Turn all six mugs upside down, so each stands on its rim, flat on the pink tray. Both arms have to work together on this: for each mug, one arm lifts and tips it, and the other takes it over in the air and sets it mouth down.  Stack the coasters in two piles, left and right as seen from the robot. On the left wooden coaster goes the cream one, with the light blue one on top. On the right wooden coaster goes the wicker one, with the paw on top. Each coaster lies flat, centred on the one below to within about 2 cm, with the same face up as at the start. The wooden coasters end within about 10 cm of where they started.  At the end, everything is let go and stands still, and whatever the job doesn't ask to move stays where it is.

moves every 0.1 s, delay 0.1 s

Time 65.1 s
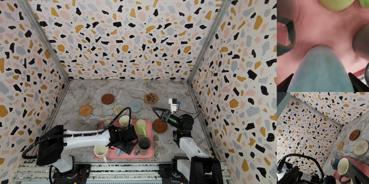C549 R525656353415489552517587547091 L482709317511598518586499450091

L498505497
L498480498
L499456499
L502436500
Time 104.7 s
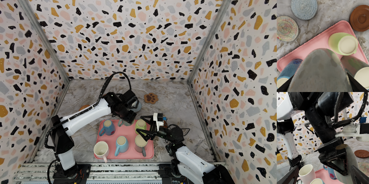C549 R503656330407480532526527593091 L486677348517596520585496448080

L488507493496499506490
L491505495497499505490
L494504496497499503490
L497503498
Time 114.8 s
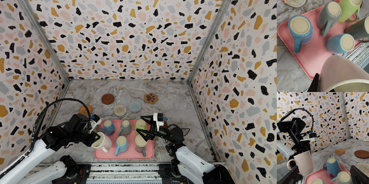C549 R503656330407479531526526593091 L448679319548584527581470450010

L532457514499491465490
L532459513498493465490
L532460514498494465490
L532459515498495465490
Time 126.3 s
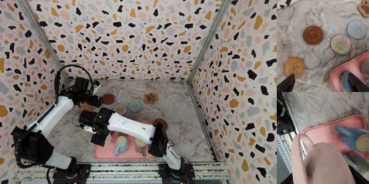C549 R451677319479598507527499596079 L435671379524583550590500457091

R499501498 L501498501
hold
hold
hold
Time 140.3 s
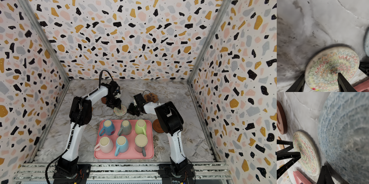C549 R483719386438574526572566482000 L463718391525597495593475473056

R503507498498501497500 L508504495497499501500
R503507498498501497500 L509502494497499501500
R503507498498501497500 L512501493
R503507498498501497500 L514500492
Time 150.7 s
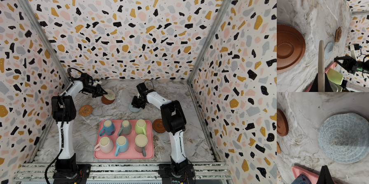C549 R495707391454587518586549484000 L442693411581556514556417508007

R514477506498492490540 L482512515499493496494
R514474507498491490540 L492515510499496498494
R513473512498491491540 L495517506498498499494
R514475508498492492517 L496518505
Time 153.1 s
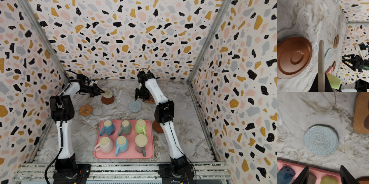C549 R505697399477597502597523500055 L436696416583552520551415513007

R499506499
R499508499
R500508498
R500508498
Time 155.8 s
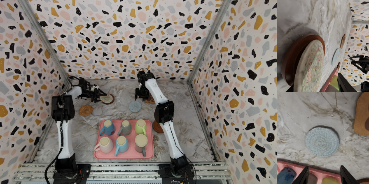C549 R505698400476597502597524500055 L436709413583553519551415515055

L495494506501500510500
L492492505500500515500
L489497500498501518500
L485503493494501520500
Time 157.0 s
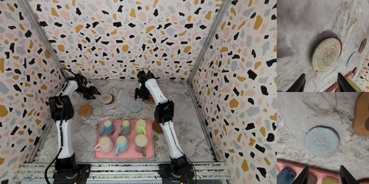C549 R505698400476597502597524500055 L421703414560578517576438520055

L511487490501502502500
L516489489501502502500
L516483495504501503500
L515477498506501503500
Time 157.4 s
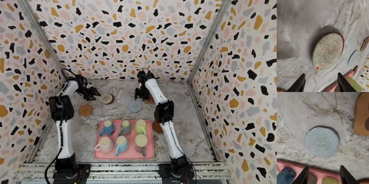C549 R505698400476597502597524500055 L424707411560579513576439521055

L511475500507500502500
L508476500506499502500
L507479499505499502500
L507480499505499502500
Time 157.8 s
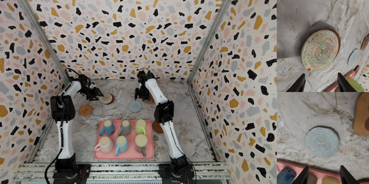C549 R505698400476597502597524500055 L428706410559580513578440518055

L506480499505499502500
L504478499504499501500
L503477500504499501500
L500477500504499501500
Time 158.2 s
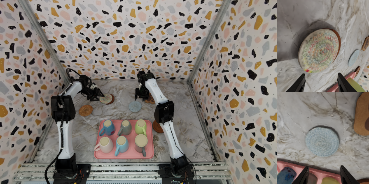C549 R505698400476597502597524500055 L430707410558580514578440518055

L500477500504499501500
L499477500504499501500
L499477500504499501500
L500479500504499501500
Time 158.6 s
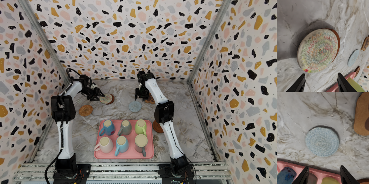C549 R505698400476597502597524500055 L430706410558580514578440518055

L500485499
L500495499
L500505498
L500508498
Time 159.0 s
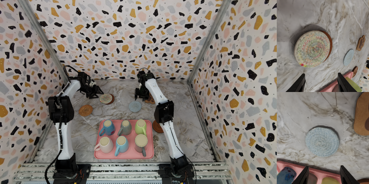C549 R505698400476597502597524500055 L430699410557580519579440515055

L500508498
L500507499
L500506499
L500506499
L500506499
L500505499
L500505500
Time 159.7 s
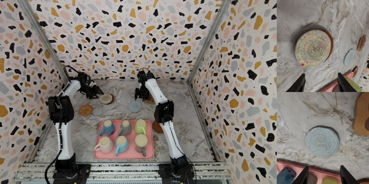C549 R505698400476597502597524500055 L430700410557580518579440516055

L500504500
L500504500
L496507502495494503460
L491509505491488506460
L487509507489482509463
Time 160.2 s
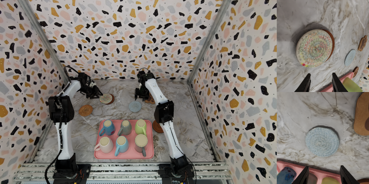C549 R505698400476597502597524500055 L429701410556581517579442519027

L485505510490479511483
L483503510490477512500
L482502511491476513500
L482504510492476512500
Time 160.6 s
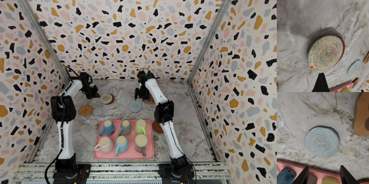C549 R505698400476597502597524500055 L426705412544588517579453539000

L483504507493477511500
L485503506494480510500
L488500506497486507500
L490499506498487506500
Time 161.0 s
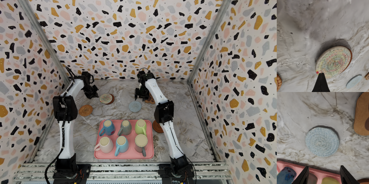C549 R505698400476597502597524500055 L422707414531593517574465557000

L489499505498487506500
L489499507498486507500
L490500507498487507500
L492499505499490506500
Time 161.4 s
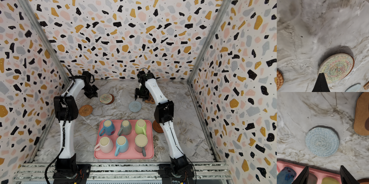C549 R505698400476597502597524500055 L420708415524595518569470566000

L494497503500493504500
L496496503500496503500
L497495503501497502500
L498495503
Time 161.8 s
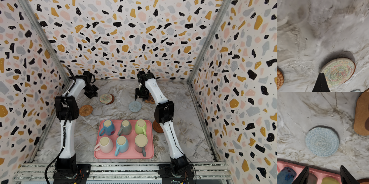C549 R505698400476597502597524500055 L418709415520596518566474571000

L498495503
L499495503
L499495502
L500497502
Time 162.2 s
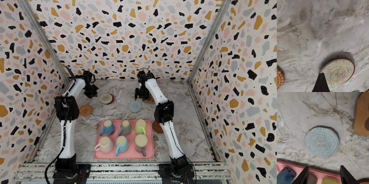C549 R505698400476597502597524500055 L418708416519597518565474571000

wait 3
L500507500
L500514500
L500519500
L500520500
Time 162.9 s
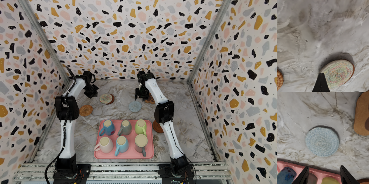C549 R505698400476597502597524500055 L418710416518597519565474572000

L500516502
L500511503
L500512502
L499513501
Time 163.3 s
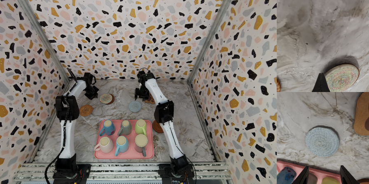C549 R505698400476597501597524500055 L418713416518596519565474572000

L499515499
L500516499
L500514499
L500510500
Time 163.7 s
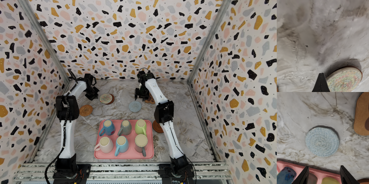C549 R505698400476597501597524500055 L418715416518596519565474571000

L499508500
L499508499
L499508498
L500507498
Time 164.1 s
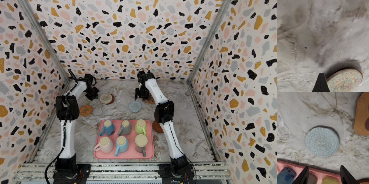C549 R505698400476597501597524500055 L418716416518596520565473571000

L500505499
L500502500
hold
hold
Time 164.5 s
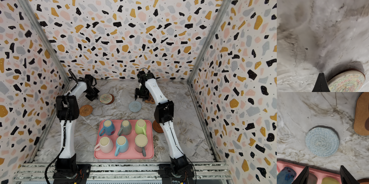C549 R505698400476597501597524500055 L418717416518596519565473571000

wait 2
L506500500
L510500500
L510500500
L511500501
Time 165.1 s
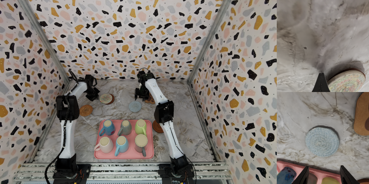C549 R505698400476597501597524500055 L419718416518596519565473571000

L509500501
L508500502
L508499502
L509499503
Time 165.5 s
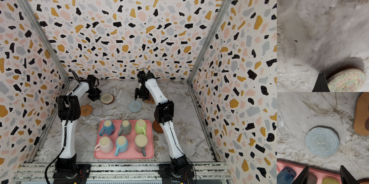C549 R505698400476597501597524500055 L423718416519597518566474571000

L506498503
L503498503
L500497504
L500497504
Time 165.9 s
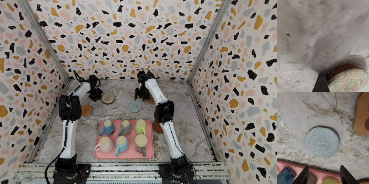C549 R505698400476597501597524500055 L425718415518597518566474571000

L500496504
L500497504
L500496504
L500496503
L500496503
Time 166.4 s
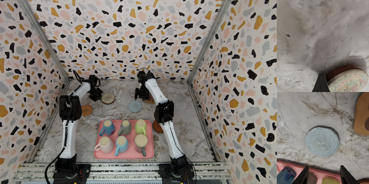C549 R505698400476597501597524500055 L425718416518597518565474571000

L500498501
hold
hold
hold
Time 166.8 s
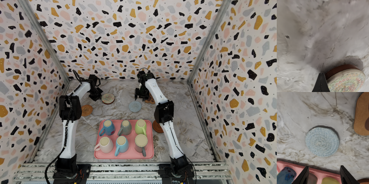C549 R505698400476597501597524500055 L425718416518596519565474571000

L495497499
L490494499
L487477498
L485460497
L484447497
L487444493
L492464488496502500500
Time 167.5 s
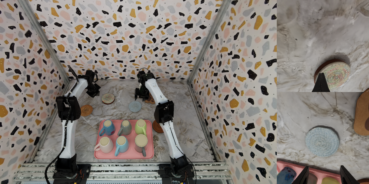C549 R505698400476597501597524500055 L421705419518595524564470571000

L496489484493503500500
L497510482490502500500
L497514486492502499500
L498508491495502499500
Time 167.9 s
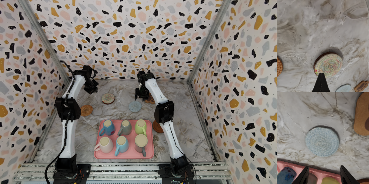C549 R505698400476597501597524500055 L420698418518596522564472571000

L498502494498502499500
L498501495
L499501496
L500499497
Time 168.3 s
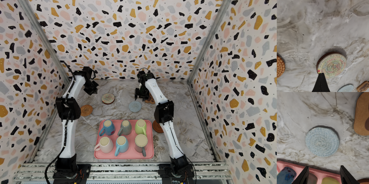C549 R505698400476597501597524500055 L420699416518596519565473571000

L501499498
L501497499
L500495501
L500494502
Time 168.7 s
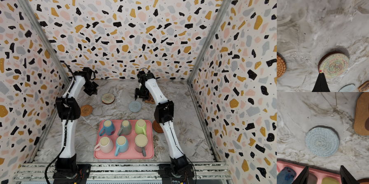C549 R505698400476597501597524500055 L420701415519597517565475571000

L500493502
L500493502
R500507500 L515492499505504499500
R500515501 L529490496507509497500
R500520501 L541489494510513496500
R499515504504500502500 L550486498514516495500
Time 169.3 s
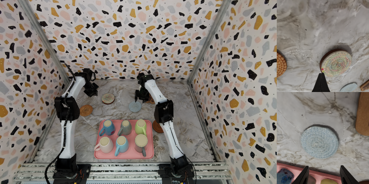C549 R506706397479598495598521498055 L424701412521596516568473568000

R497508508507500503500 L553488500515517495500
R496505508508500503500 L550491501515516494500
R495494511509500504500 L548494502515515494500
R496487510508500503500 L548497500515515494500
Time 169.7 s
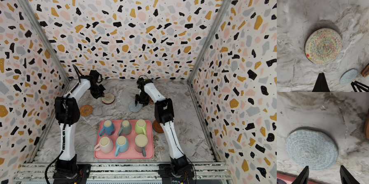C549 R506715397478598495598521498055 L440700408529593521577464553000

R497480509508500503500 L546496501515515494500
R498479506507500503500 L547496502516515493500
R498479505506500502500 L549497502516516492500
R499480503505500502500 L549498501516516492500
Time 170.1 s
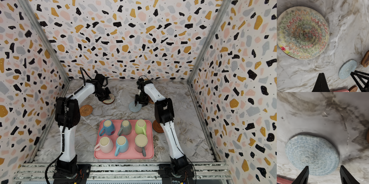C549 R505715398478597497597522499055 L450702405536590524581457540000

R499483503504500502500 L550499501516516492500
R500489502 L550500501516516492500
R500497500 L548500501515515492500
R500503499 L536496503513512493500
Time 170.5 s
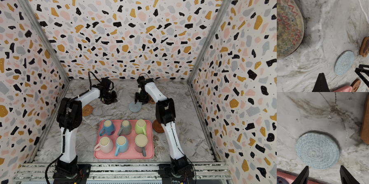C549 R505709400476597502597524500055 L465707401546585525583449521000

R501505498 L530497504512510494500
R501505499 L526500505511508494500
R500504499 L523504504510507495500
R500503500 L522504503509507495500
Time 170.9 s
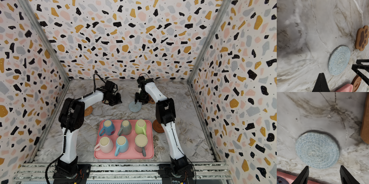C549 R505710399476597502597524500055 L471708400551582526583445512000

R500503500 L521504503508506496500
R500503500 L519504503507506496500
R500503500 L517505502506505497500
R500502500 L515507502505505497500
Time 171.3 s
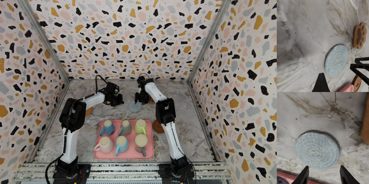C549 R505710399476597502597524500055 L475709399554579528582442506000

R500503500 L515510501504505497500
R500502500 L514511501504504497500
R500502500 L513511500503504498500
R500502500 L510511501502503498500
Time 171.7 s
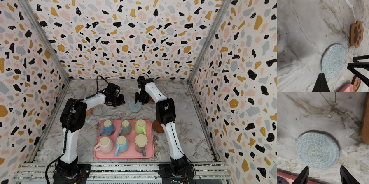C549 R505710399476597502597524500055 L478709399556578529581441502000

R500502500 L509510502502503499500
R500502500 L508510502502502499500
L508510501
R500502500 L508510501
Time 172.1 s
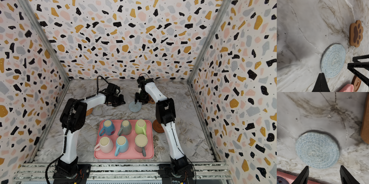C549 R505710399476597501597524500055 L478709399557577529580441501000

L506511501
L503510500
L501507500
L500502499
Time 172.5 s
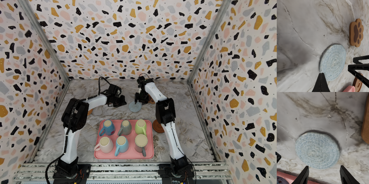C549 R505710399476597501597524500055 L480711399557577529580440499000

hold
hold
R504507498 L501507497
R507513497 L501512496
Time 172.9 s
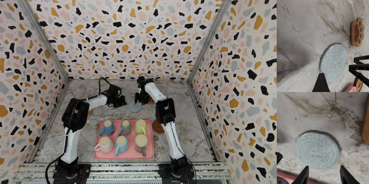C549 R505710399476597501597524500055 L480712399558576529580440499000

R509517496 L502515495
R506511498 L501514498
R502502503505499501500 L501513500
R499499504505498501500 L500512501
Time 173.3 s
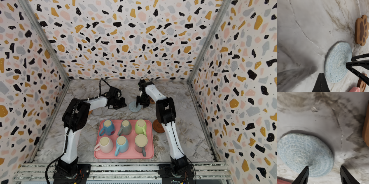C549 R507717397477597497597523497055 L480716398558577528580440499000

R499500504505498501500 L500509501
R499502504504498501500 L500508501
R499504504504498501500 L501508501
R499506504504498501500 L500509501
